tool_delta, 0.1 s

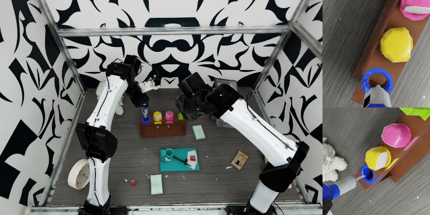R 78 568 457, -29 79 55, 55 60 -58, 29. L -80 640 547, 31 93 19, 48 3 -88, 40. Camera 889, 0 78 63, 100 0 0

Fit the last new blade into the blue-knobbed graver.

R500500500500500500502 L498497507501500500460
